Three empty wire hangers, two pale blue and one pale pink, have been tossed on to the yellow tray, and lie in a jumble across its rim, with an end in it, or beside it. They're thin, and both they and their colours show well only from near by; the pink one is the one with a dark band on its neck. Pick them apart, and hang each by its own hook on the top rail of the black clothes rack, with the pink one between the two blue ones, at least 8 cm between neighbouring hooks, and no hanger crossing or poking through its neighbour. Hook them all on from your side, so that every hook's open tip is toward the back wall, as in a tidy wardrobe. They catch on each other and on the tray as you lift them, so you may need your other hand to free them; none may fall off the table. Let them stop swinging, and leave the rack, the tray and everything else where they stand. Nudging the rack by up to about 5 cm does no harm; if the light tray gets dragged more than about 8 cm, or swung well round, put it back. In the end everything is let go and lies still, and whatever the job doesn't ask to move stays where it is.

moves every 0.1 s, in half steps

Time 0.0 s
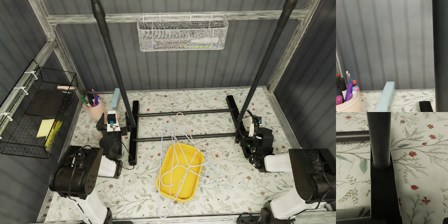C550 R588698386506545589600502492092 L435666390488485598598513514092

R491506492492498499460
R480512485484498500460
R460514470472494500460
R446506462464492501477
R437488458462492500486
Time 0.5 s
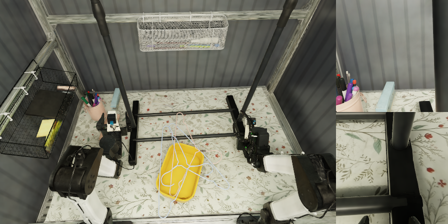C550 R581700382502556583600501497032 L435666390488485598598513514092

R434484451459492500500
R455494457466496499500
R447486450465494498500
R434470448463492499500
R412442443464486501500
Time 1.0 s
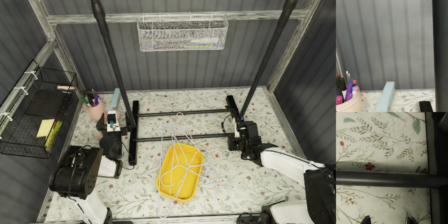C550 R566695375494572570600502507030 L435666390488485598598513514092

R411426441467486501500
R416434429463488499500
R423446421459488497500
R423448418461488496500
R425452417459488494500
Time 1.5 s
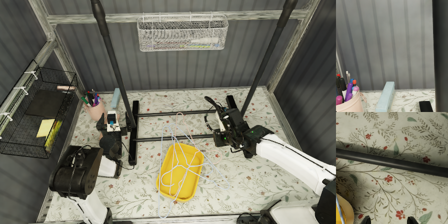C550 R545678366483581556598506521030 L435666390488485598598513514092

R422454419461486493500
R423452421462484495500
R431456428466486497500
R444466435469488497500
R457476444472490497500
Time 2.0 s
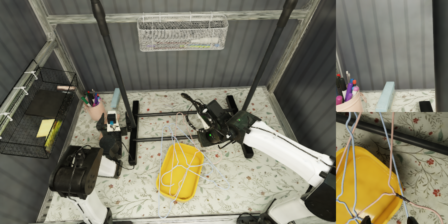C550 R527667356477589540594510531030 L435666390488485598598513514092

R471484454476494496500
R474496465482494497500
R476508471485496497500
R477512478487496497500
R477510485489496499500
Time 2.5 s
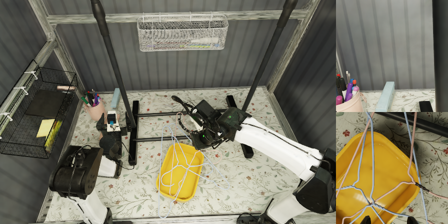C550 R522668351477592531593511534030 L435666390488485598598513514092

R479504486493496501500
R480502488494498502500
R480500488
R477502491496498501500
R479500494
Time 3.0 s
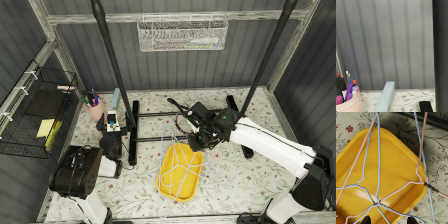C550 R520670350478593528593512535030 L435666390488485598598513514092

R483496495
R489492496
R492490496
R492490496
R495494497
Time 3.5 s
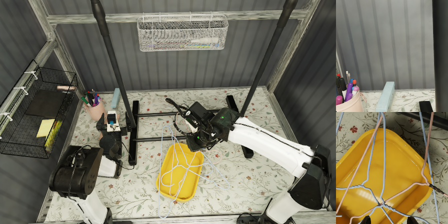C550 R518670350477593527593513535030 L435666390488485598598513514092

R497498497
hold
hold
hold
hold
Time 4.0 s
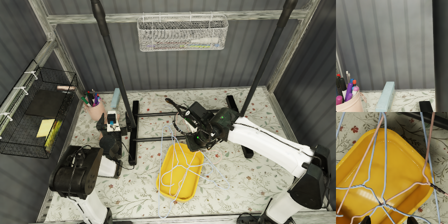C550 R518669350477593527593513535030 L435666390488485598598513514092

hold
hold
hold
R491522505501500494494
R482542507504502489494
R472568513506504482500
